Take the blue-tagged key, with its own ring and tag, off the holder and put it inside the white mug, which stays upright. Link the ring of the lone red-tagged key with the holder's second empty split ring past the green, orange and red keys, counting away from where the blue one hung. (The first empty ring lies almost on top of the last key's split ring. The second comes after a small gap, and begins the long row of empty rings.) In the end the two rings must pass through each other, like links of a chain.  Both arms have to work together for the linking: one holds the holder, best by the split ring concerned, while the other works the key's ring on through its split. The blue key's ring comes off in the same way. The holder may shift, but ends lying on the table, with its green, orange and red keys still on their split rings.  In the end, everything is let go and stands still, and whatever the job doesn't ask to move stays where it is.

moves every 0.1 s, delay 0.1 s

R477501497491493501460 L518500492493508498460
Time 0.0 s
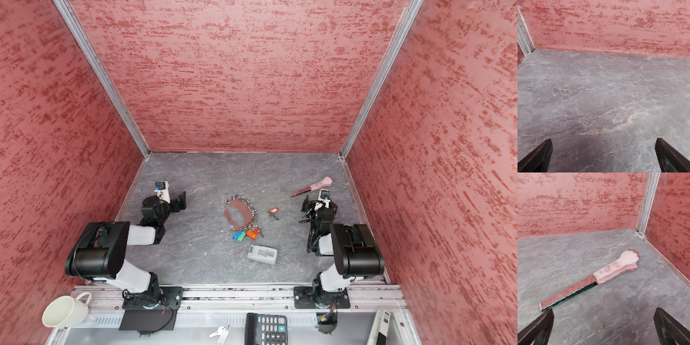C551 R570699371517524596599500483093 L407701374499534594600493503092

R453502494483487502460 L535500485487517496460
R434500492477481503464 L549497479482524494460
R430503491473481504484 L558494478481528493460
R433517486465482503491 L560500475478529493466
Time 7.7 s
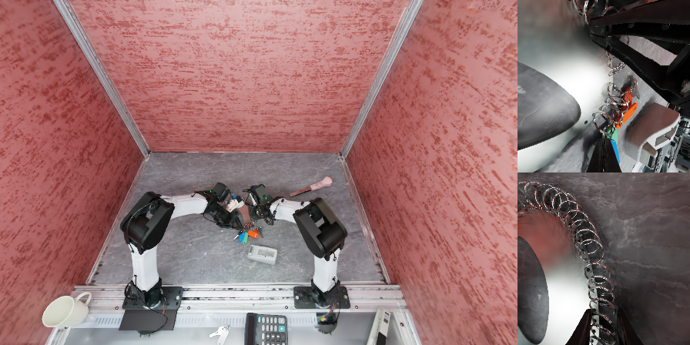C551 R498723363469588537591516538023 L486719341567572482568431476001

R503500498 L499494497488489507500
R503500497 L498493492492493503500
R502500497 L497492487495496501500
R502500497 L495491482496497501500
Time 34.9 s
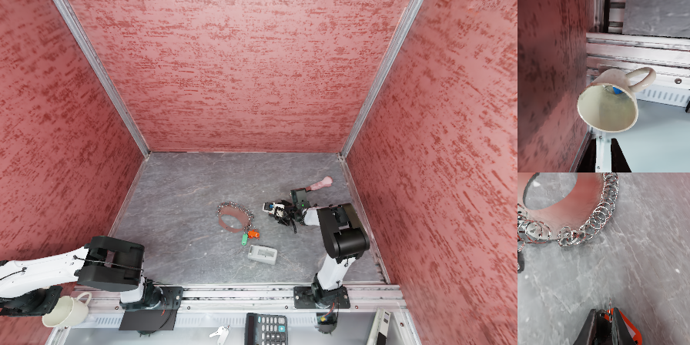C551 R517720361432566532517471594015 L351685261478597495597523509012

R501501506 L501492501
R501501506 L500492501
R500501504 L500494501
R500500502 L501497501
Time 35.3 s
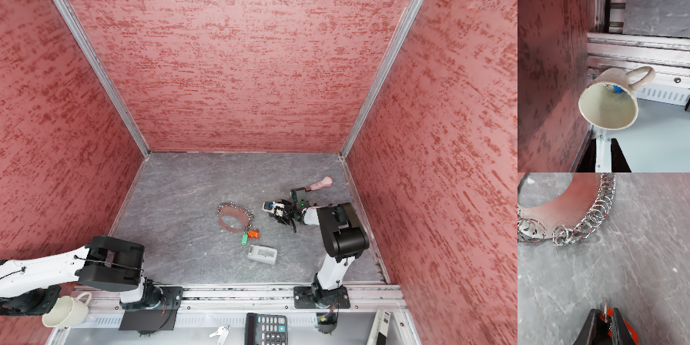C551 R517720363433567533517470594015 L351683261477597494597523509012

L501499501
hold
hold
hold
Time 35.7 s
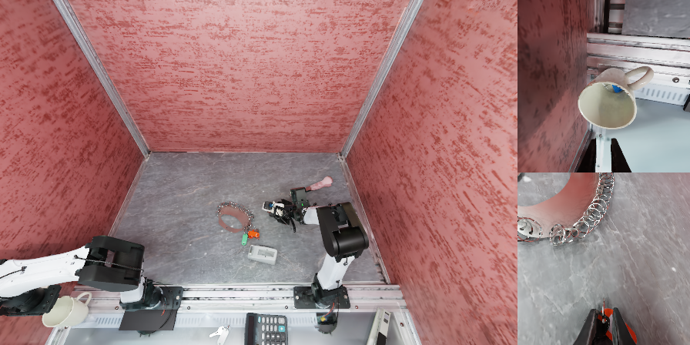C551 R517720363434567534517470594015 L351683262478597495597523509012

hold
hold
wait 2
R500500500499500500485 L508491516501504500500
R500500500499500500485 L515483533502509499500
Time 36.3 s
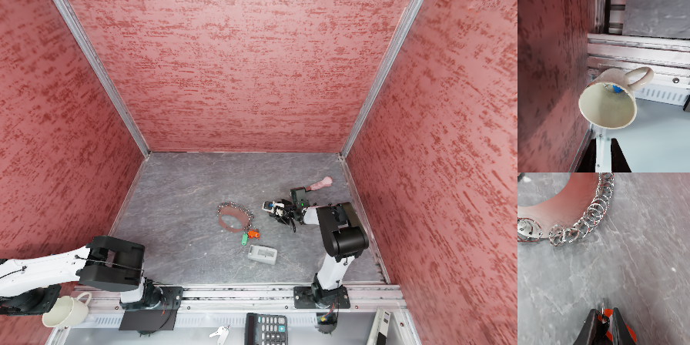C551 R517720363434567534517470594009 L351683262477597495597523509012

L528481552504514498500
R500502497 L537486561505515496500
R500502497 L547497563505513492500
R500502497 L551503562505511490500
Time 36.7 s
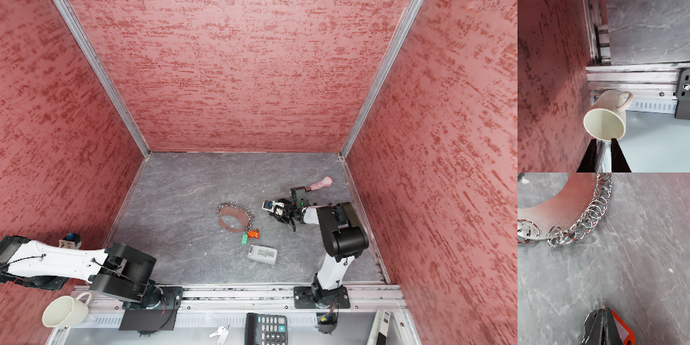C551 R517720363434567534517470594001 L358677280475597502596525490012

R501490497 L552508559504508489500
R502478498 L552510557504506489500
R503467498 L552513554503504489500
R504458499 L552514551502503489500
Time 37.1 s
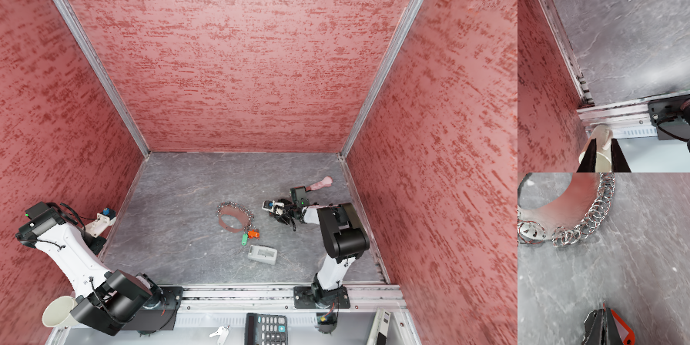C551 R517718362434568532517472594001 L373676303483598512593520470012

R504458498 L556516543500502489500
R505462496 L560517537499502490500
R506468495504499495500 L566516526498502492500
R507472495508498489500 L570517519497503493500
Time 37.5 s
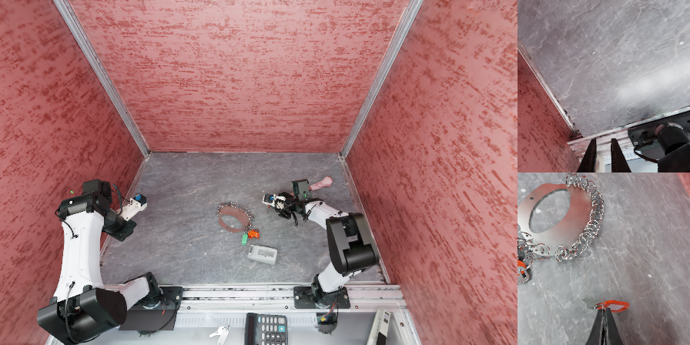C551 R517705363434567534517470594001 L393678318493598516589514457012

R508479496515497482500 L572518513496502494500
R508484499520496476500 L571518512496502495500
R508495500522496472500 L570519514496501496500
R510503502522496470500 L568520518496502496500
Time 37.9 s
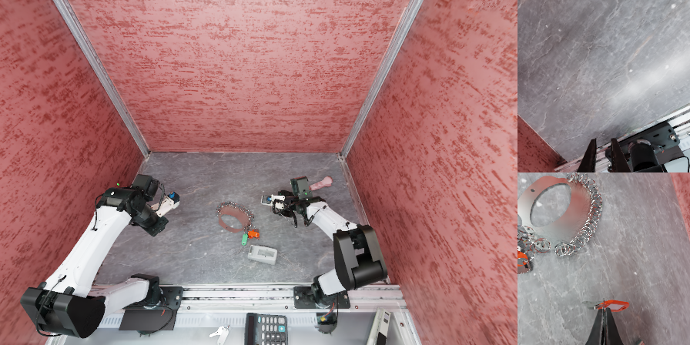C551 R517699362443571541509456589001 L418681323501599514583507444012

R513513502522497469500 L566519527498504488500
R515516504523497468500 L565517535500507478500
R515514507525497468500 L565516541501510471500
R513509510526497468500 L568516544502515467500
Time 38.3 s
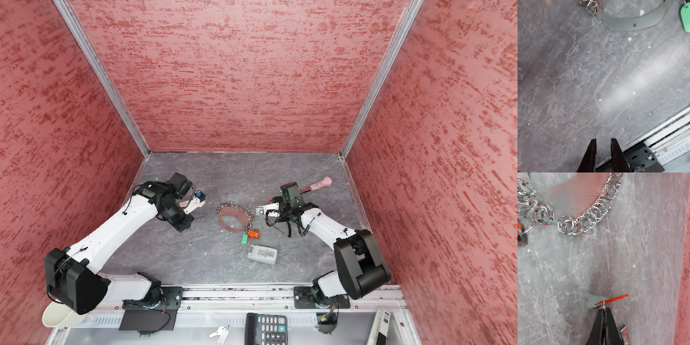C551 R518704359461578550488442581001 L438687329513599509578496438012

R513507512526497468500 L571516546502518465500
R512507513526497467500 L571515547503520464500
R513504513520499476500 L571513548504521462500
R512501512514501485500 L571511548505521461500
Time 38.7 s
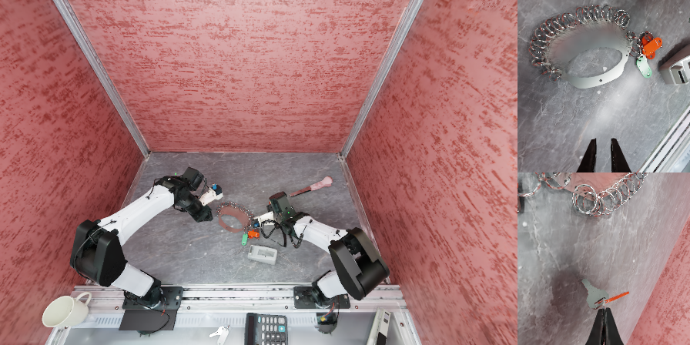C551 R518709359478575563464434566001 L457694342542591503564472429012

R512497510509502492500 L569515544505520463500
R510497508506502495500 L567518539506519464500
R508498506505502496500 L560533525506514473500
R507499505504502497500 L554545513506510482500
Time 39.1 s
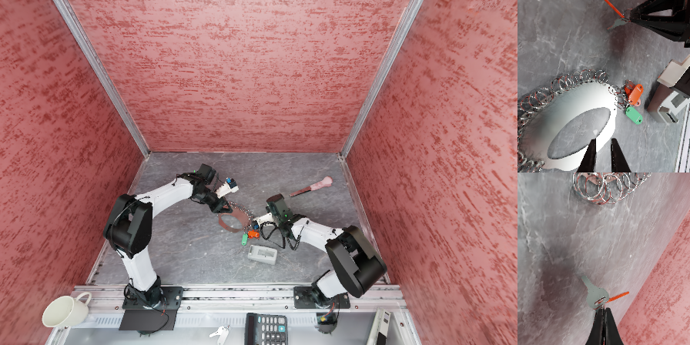C551 R519709361484572568458433561001 L476703355567574495542456421012

R506500503503502498500 L539532504505507488500
R504500502 L522519501503504492500
R502500501 L508506503502501494500
L502503503501501495500
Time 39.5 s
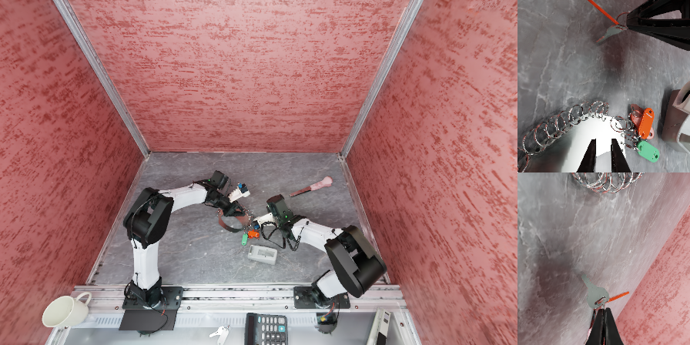C551 R521709361486570570457432560001 L487712356573568493532457416012

L500505500500501496500
L499506498499501497500
L498507498
L498506499
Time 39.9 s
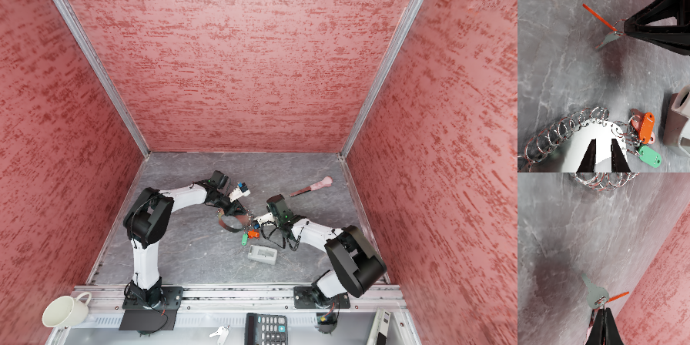C551 R521709362486569571458431559001 L488712357575566494531457415012

L498504500
L498503500
L499502499
hold
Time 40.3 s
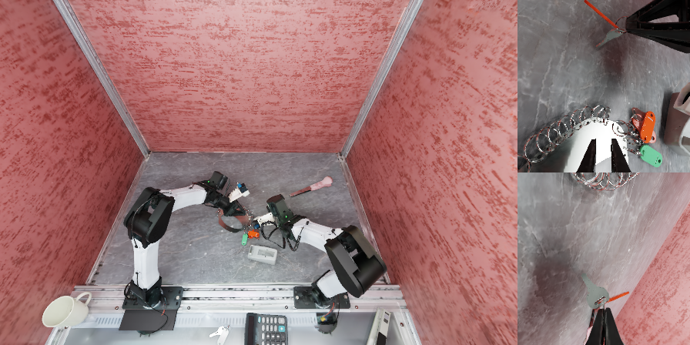C551 R521709362486569571458432559001 L488713357576565493531456416012

hold
hold
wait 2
L503504500500507500500
L507508500500515500500
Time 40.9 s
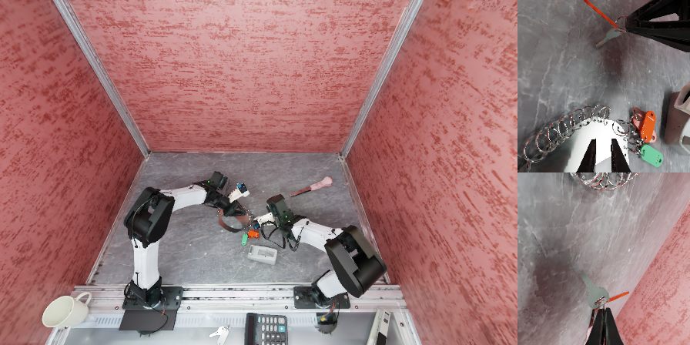C551 R521709362486569571458432559001 L488713357576565493530456415012

L511511499500517500500
L511509497501517500500
L507502492500512500500
L507500492500508499500
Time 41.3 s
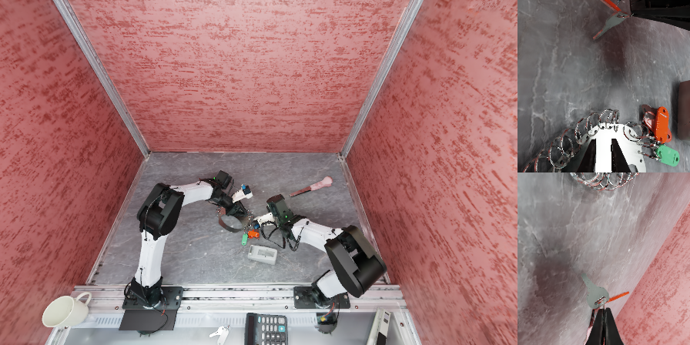C551 R521709362486569571458432559001 L490719358574566483519456412012

L508499491500505499500
L510501492500503499500
L510502492
L509503493
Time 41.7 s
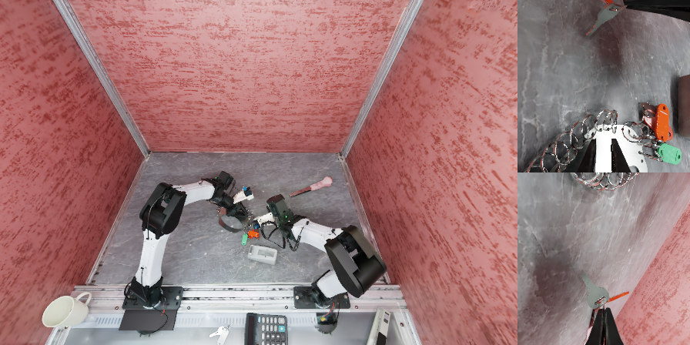C551 R521709362486569571458432559001 L491719357573565481514457411012

L508505493
L507506493
L508506493
L506504494
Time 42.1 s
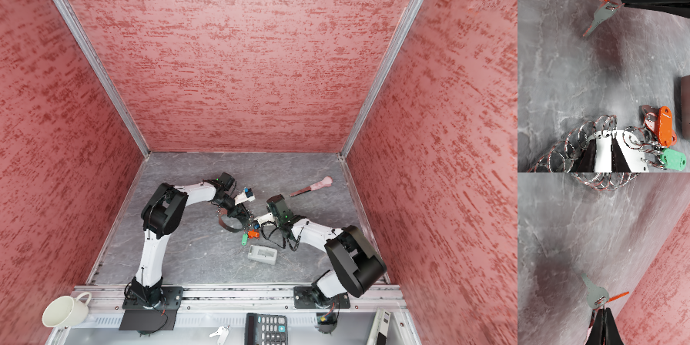C551 R521709362487570571457432559001 L492721357573565480513458410012

L505502495
L504503494497500501500
L504503494497500501500
L504502494497500501500
